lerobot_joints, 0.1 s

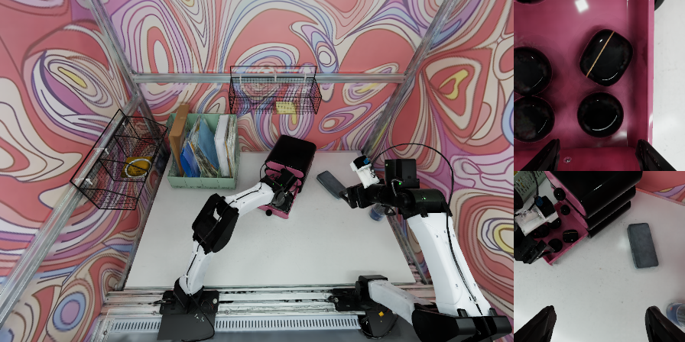R joints 1 63 76 -63 -14 -16, 276 -259 291, 63 26 -73, 38 -93 0, 73. L joints -45 123 97 -42 -5 -17, 365 -38 67, 34 -19 -92, -45 -89 2, 62. Camera -127 67 881, 64 -1 -77, -1 -100 0
{"right_j1.pos": 1.1, "right_j2.pos": 62.5, "right_j3.pos": 75.9, "right_j4.pos": -62.9, "right_j5.pos": -14.2, "right_j6.pos": -16.4, "right_grip.pos": 76, "left_j1.pos": -45.0, "left_j2.pos": 122.5, "left_j3.pos": 96.7, "left_j4.pos": -41.8, "left_j5.pos": -5.5, "left_j6.pos": -17.3, "left_grip.pos": 65}

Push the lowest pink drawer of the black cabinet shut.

{"right_j1.pos": 1.1, "right_j2.pos": 62.5, "right_j3.pos": 75.9, "right_j4.pos": -62.9, "right_j5.pos": -14.2, "right_j6.pos": -16.4, "right_grip.pos": 77, "left_j1.pos": -43.6, "left_j2.pos": 109.9, "left_j3.pos": 83.4, "left_j4.pos": -36.7, "left_j5.pos": -4.8, "left_j6.pos": -18.7, "left_grip.pos": 65}
